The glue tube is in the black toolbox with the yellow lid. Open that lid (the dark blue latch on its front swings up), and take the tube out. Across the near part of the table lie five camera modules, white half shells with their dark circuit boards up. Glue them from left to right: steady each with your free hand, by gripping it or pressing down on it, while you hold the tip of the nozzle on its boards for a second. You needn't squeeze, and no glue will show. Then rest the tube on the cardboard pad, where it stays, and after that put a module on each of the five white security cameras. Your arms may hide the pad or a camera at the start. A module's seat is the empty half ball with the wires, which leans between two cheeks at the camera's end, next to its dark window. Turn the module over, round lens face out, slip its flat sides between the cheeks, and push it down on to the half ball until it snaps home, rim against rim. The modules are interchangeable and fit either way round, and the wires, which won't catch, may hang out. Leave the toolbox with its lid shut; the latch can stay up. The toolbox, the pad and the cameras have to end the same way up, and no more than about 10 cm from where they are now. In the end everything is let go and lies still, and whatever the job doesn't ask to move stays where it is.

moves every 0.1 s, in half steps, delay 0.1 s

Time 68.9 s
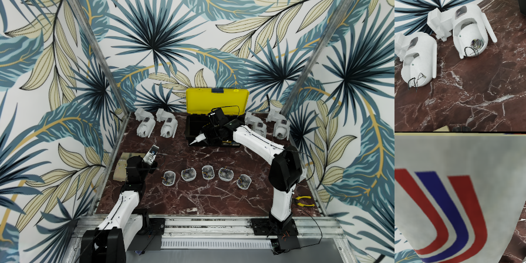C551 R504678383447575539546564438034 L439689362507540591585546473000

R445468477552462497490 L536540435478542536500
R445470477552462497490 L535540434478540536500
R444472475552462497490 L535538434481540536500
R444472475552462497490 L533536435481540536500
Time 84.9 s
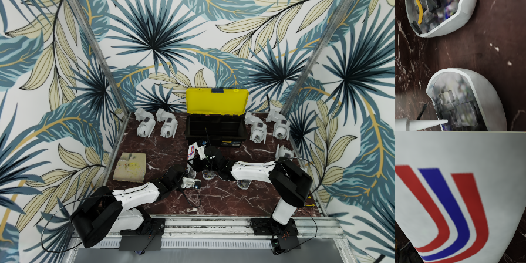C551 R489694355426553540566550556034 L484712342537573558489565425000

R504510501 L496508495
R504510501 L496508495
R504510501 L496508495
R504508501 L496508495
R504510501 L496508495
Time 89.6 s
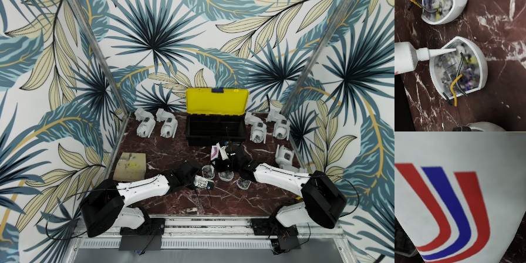C551 R520696355442568546581542541034 L502703340543576548474562426000

R476422522520496533490 L524482508506500495500
R477426520519496532490 L522484507506500495500
R479428522518496529490 L523480510506500495500
R477428520518498529490 L520478510508500493500
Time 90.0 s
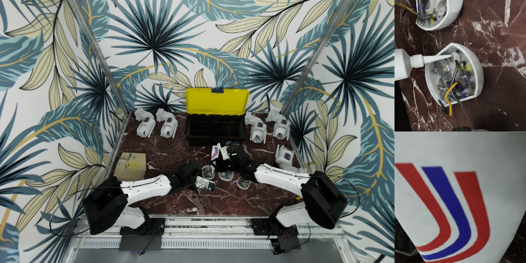C551 R521696355440566545580544541034 L503705339543577547472561426000

R477428520520498527490 L517476510506498495500
R477428520518498526490 L516474509508498493500
R477428520518498526490 L516474509506498495500
R477428520518498526490 L514474511506498495500
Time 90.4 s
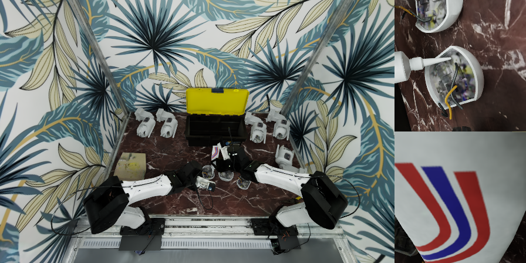C551 R521696355440566545579545541034 L504705339544576547472562426000

R477428520518498526490 L513476510505498494500
R476430519519498524490 L508482506504498495500
R472436517518498523490 L503492502
R476450515513498520490 L502494501
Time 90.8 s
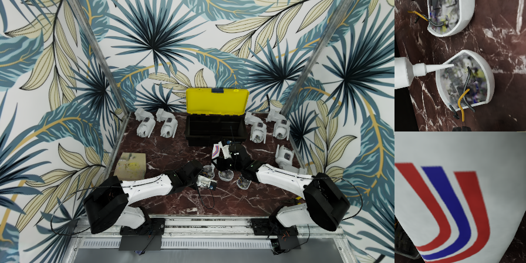C551 R521692356438562547578546542034 L505703340545575549474564428000

R482466511509498514490 L502494501
R487476508506498509490 L502494501
R491484506504500505490 L502494501
R495490504
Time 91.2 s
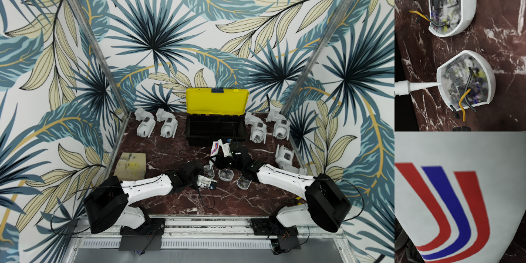C551 R518688357433556549574549545034 L506702340545574550474564428000

R498492503
R499494504
R499494504
R498496503
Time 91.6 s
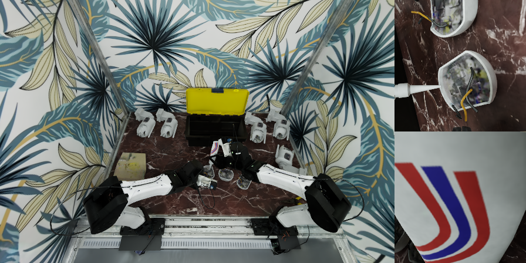C551 R518688357433555549574550545034 L506702340545574550474564428000

hold
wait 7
R503502502500500500490 L513510512501500498500
R504502505502500501490 L526520525502500497500
R502512504 L532532531
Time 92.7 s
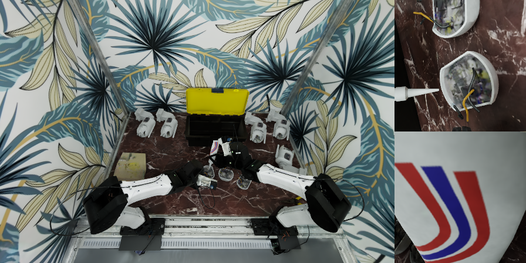C551 R518687358433555550574550545034 L506702341546573550475565428000

R500520503 L530542530
R502522501 L520530520
R506534499 L515524516
R508544496 L509524514
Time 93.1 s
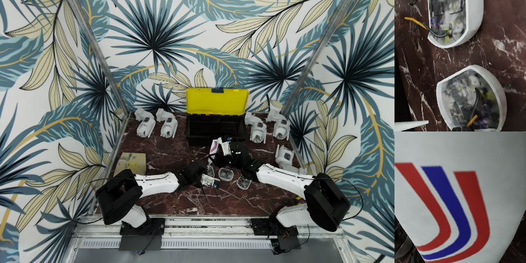C551 R517686359432553551573550546034 L510707344546573550475565428000

R509544494 L507524510
R508542493 L501530506
R506538495 L497532500498502503500
R505532496 L496530499
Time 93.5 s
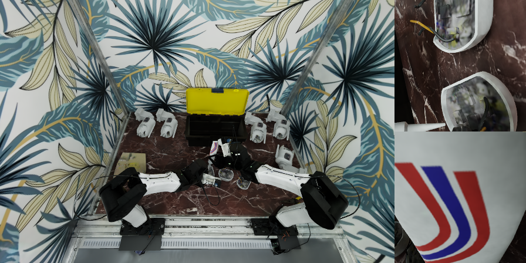C551 R517689359432553551573550546034 L512707346547572552477566429000

R506538495 L492536497495502506500
R508538493 L491538496495502506500
R509542492 L489540494495502506500
R510544490495498494490 L486540492495502506500
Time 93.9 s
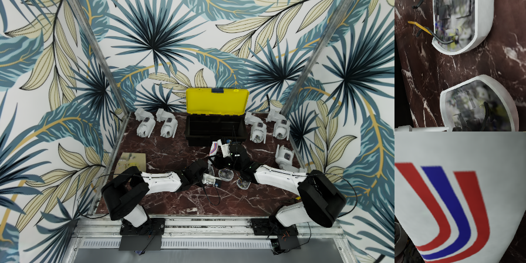C551 R517691359432553551573550546034 L513709346547572552477566429000

R509538492496498495490 L484538491495502506500
R508530493 L484538491495502506500
R508528493 L484536491494502508500
R510526493 L486534492494502508500
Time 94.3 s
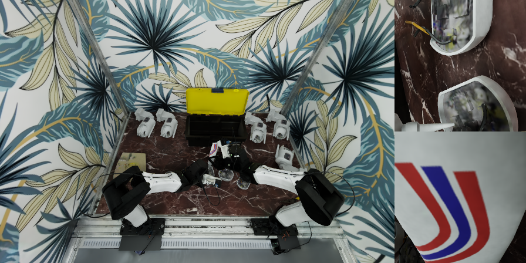C551 R517693359432553551573550546034 L513709346547571552477567429000

R509528492 L486534492494502508500
R509528492 L484534491494502508500
R507524490 L486530492495502506500
R504514495 L492518494
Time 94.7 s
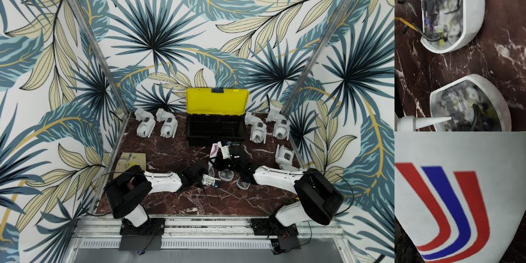C551 R518695358433554550574550546034 L512712345546573551476565428000

R502508497 L497508498
R502508497 L497508498
R502508497 L497508498
R502508497 L497506498
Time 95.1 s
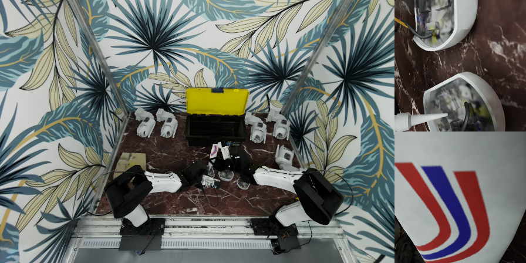C551 R518695358432554550573550546034 L511713345546573550475565428000

R502508497 L497508498
R502506497 L497506498
R502506497 L497506498
R502508497 L497506498
R502506497 L497508498
R502506497 L497508498
R502506497 L497506498
R502506497 L497508498
R502506497 L497506498
R502506497 L497506498
R502506497 L497506498
R502506497 L497506498
R502506497 L497506498
R501506498 L497506498
R501506498 L497508498
R501506498 L497508498
R502506497 L497508498
R502506497 L497506498
R501506498 L497506498
R501506498 L497508498
R501506498 L497506498
R501506498 L497506498
R501504498 L497506498
R501504498 L497506498
R505478494 L495480494
R510452490497500498490 L493452490496500505500
R512428491 L496428489
R511408498503502502490 L504408495500500500500
R513396512513504510490 L521414496502504497500
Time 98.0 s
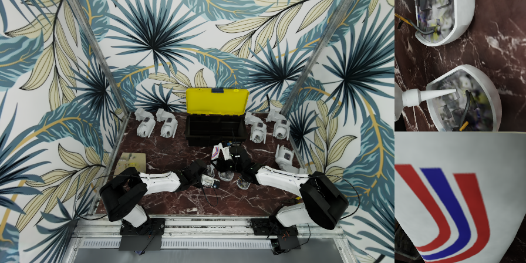C551 R521695355435561546576548543034 L510708344544575549473563427000

R517388520521508516490 L529436492501506498500
R532398521522512517490 L546460482500514500500
R540408520524514518490 L562468477500518500500
R550422517522514517490 L574476478501520498500
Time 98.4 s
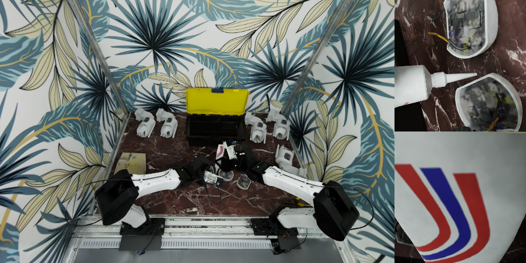C551 R527690353438563547579548539034 L515700344547574548472564429000

R555436513522514514490 L580478480502518497500
R548440513524512515490 L569496481502514497500
R535436514525508516490 L558508483501512498500
R521432516527504518490 L542510487501508498500
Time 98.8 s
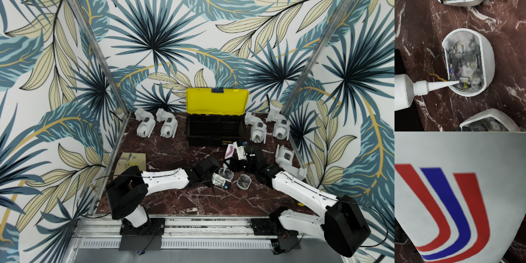C551 R538689353443563553582548532034 L525701341550575543464563431000

R511440518526502515490 L532494494502504497500
R506448519525500514490 L527476500506502492500
R503454520522500514490 L525468504506502489500
R500452523522500514490 L522470504504500491500
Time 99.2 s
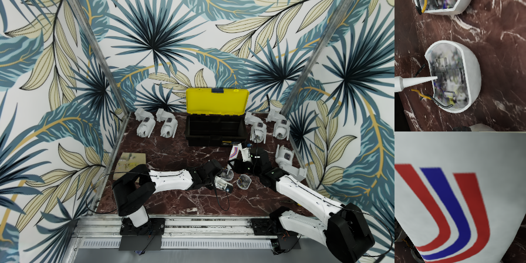C551 R543691352445563554583547529034 L526705339549577541461561431000

R496446525525500514490 L520472503505500494500
R495442526525498514490 L519474502505500494500
R494442528526498515490 L516476502504500495500
R496444529526500515490 L508486503
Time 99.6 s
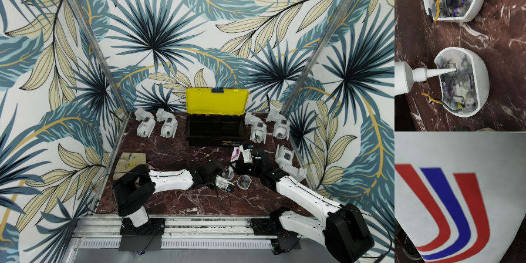C551 R545694351446565553584547527034 L529703339552575541462563432000

R492444527526498515490 L502490504
R487436530528498513490 L499496502
R483428532529498514490
R482426534531498516490
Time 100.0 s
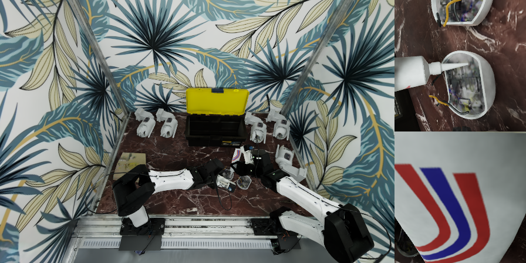C551 R547696351446566552584548526034 L530702339552574542463564433000

R482426534531498516490
R482426534531498516490
R483430532529500514490
R486440529524500511490
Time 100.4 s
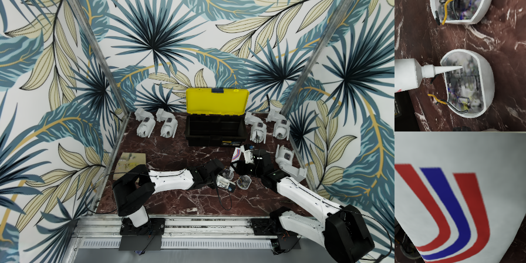C551 R546693351445563554583548529034 L529702339552575542463564432000

R489454524518500509490
R491466518512500507490
R493476512509500504490
R497486508
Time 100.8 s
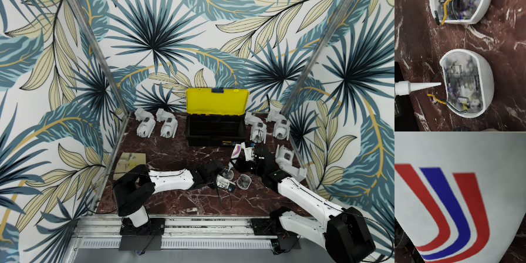C551 R545688354442556559581549533034 L529702339552575542463563432000

R499494502
hold
hold
hold
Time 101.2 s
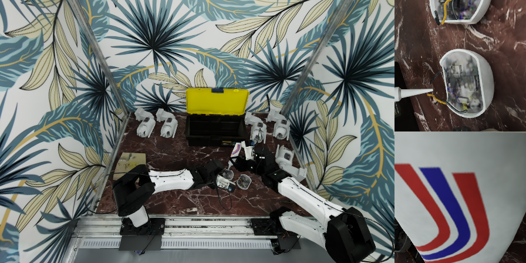C551 R544686355442555560580549534034 L529702339552575542463564432000

R503504500
R503504500
R501504498
hold
hold
R503504500
R503504500
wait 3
L513508510501500498500
R501502498502500501490 L527518518501500496500
R501510498 L533530522
R501518498 L531548526
R501520498 L520548517
R502530497 L513542512
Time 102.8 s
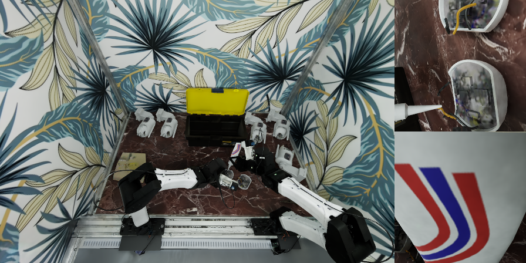C551 R544686355441554560580549534034 L534704342553573543465565433000

R501532498 L512536511
R501530498 L508532509
R501530498 L505536506
R501526498 L502538504
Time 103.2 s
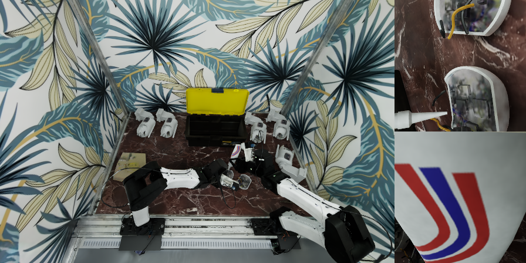C551 R544689355441554560580549534034 L535706343554572543465566433000

R501524498 L499536504
R501526498 L496542502496502505500
R503526500 L493544500495502506500
R502532497497500500490 L491548498495502506500
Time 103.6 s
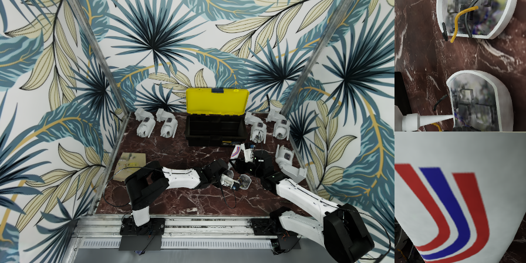C551 R544691355441554561580549534034 L536707343555571544466567434000

R504534495 L488548496497502508500
R504528495496500499490 L488544496497502508500
R502520497 L485544496496502509500
R501514498 L484544495496502509500
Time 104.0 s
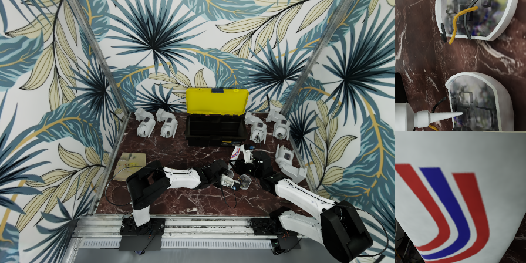C551 R545694354442555560580549533034 L537708343555571544466567434000

R501514498 L484544495496502509500
R501514498 L484544495496502509500
R501512498 L484544495496502509500
R502512497 L485540496496502509500
R501510496 L491524498
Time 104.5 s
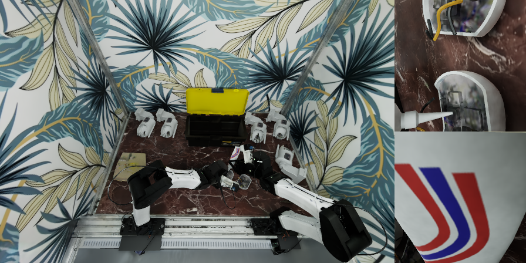C551 R545694355442555560581549533034 L536711343553573543464565433000

R500506497 L499506502
R498504496 L498506499
R500504497 L498504499
R500504497 L498504499
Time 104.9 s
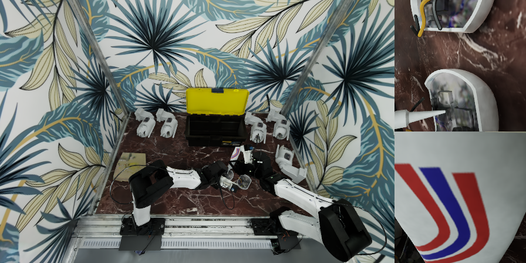C551 R545695355442555560580549533034 L535713343553574542463564433000

R500504497 L498506499
R500504497 L498504499
R500504497 L498504499
R500504497 L498504499
R500504497 L498504499
R500504497 L498504499
R500502497 L498504499
L498504499
R500502497 L498504499
R500504497 L498504499
R500502497 L498504499
L498504499
R500502497 L498504499
L498504499
L498504499
L498504499
L498504499
L498504499
L498504499
L498504499
L498504499
R503478492 L496478495
R506454485497498498490 L493450492
R510432487498500499490 L496430492
R512412501507502500490 L498408493
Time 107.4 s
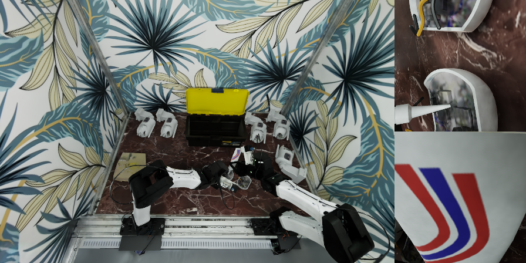C551 R545694352442557557580550532034 L534712342551575541462563432000

R522418504512506501490 L515402494502500494500
R534436498510510500490 L524408491503502492500
R548456489508512499490 L536426482503506492500
R556464485510514500490 L544438468503512492500
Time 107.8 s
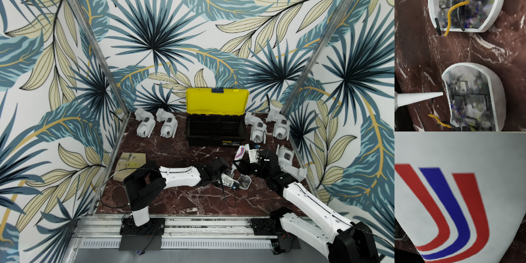C551 R549686349442557559581551530034 L535705342550577540460561432000

R560470483511516498490 L554444461503516492500
R561482478510514497490 L561452458504518491500
R558494476508512496490 L564460461504516491500
R551500478508508496490 L562468464504514491500
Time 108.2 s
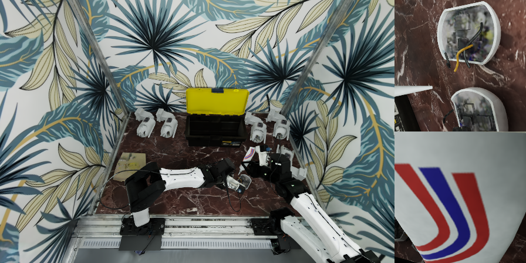C551 R559682345447555565583551524034 L542701337554576537456562435000

R534496485508504496490 L549470474504510491500
R525500494507502498490 L539472482503508492500
R520502500507502498490 L532474487503506492500
R522508504505502496490 L531476488503504492500
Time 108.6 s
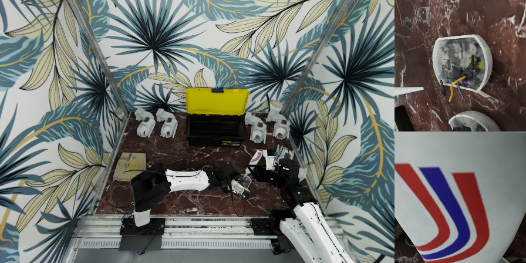C551 R565683342450555567584551521034 L547702333555576534453562437000

R518502506508502496490 L528478486503504492500
R516496509511502496490 L527476488503504490500
R516494509511502496490 L527472490503502490500
R517494510511502496490 L529472492503502490500
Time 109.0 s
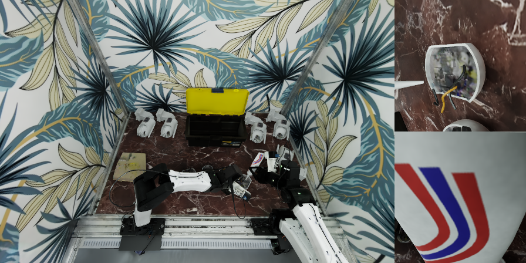C551 R567686341452556567584551518034 L548705331555577532451561438000

R517494510510502497490 L527476490503502490500
R512490511511502496490 L526472492503502490500
R506488512511500496490 L525464496504500488500
R503484512512500497490 L522464497504500488500
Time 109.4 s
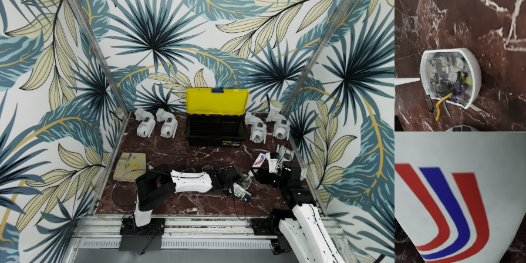C551 R569688341453557567584551516034 L549706330555577532450561438000

R503484512512500497490 L522464497504500488500
R503484512512500497490 L522464497503500490500
R505482514512500497490 L520466497503500490500
R505482514512500497490 L518466499504500491500
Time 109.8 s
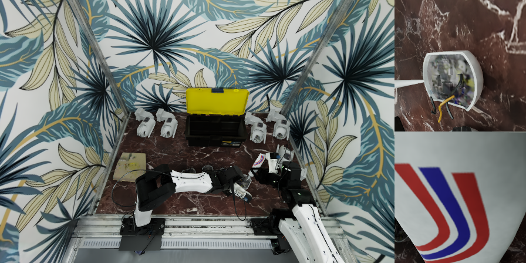C551 R569688341452557567584551517034 L550705330556577532451562439000

R503484512510500497490 L512474501503498492500
R503488510508500499490 L506478502
R502492507 L502482504
R502494504 L501484506
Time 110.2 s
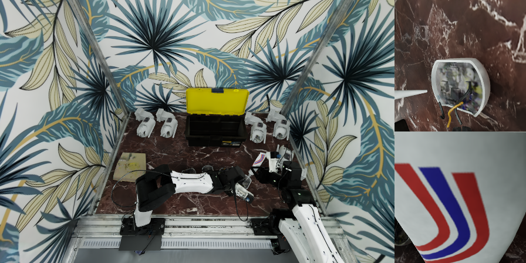C551 R569686342453555569585549519034 L551704329558575532452563439000

L500486503
L500486503
L502488501
L500494500
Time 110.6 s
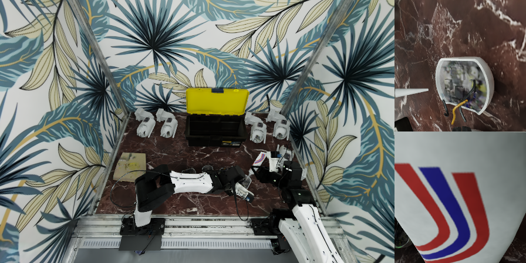C551 R570686342453554570585549519034 L552702330558574533453564439000

hold
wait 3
R501504498 L514514508
R501508496501502498490 L528524516
R501518496 L537536520
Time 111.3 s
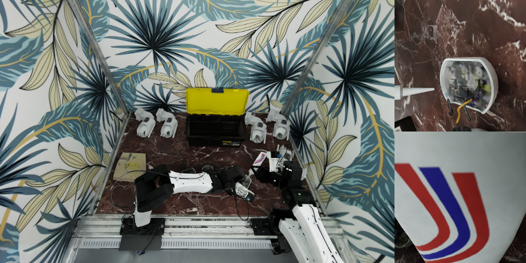C551 R570685342453554570585549520034 L553701330559573534454565439000

R500528497 L534558521
R503526500 L515562514498500506500
R503524502 L508558509498502506500
R502522504 L507550508
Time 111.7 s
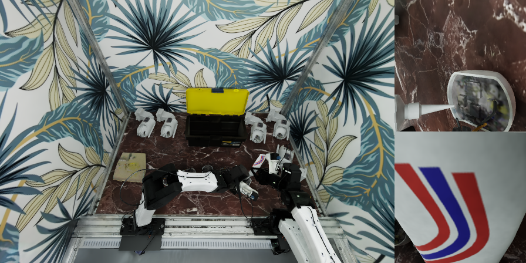C551 R570688341453554570585549520034 L558704332560572534455566440000

R502518504 L504548505
R502518504 L499552504497502508500
R502516504 L496554502497502508500
R502520504 L493554502497502508500
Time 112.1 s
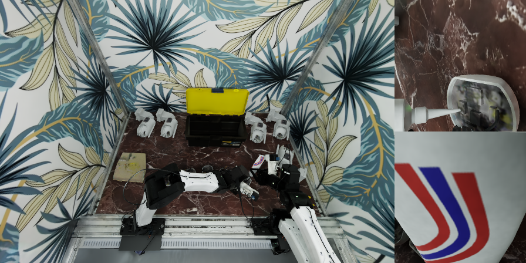C551 R570691342453553570585549520034 L559705332561571535456567440000

R502524501 L492558501497502508500
R502518501 L490556500496502509500
R502518501 L486560499496502512500
R502518501498502499490 L482562497495502514500
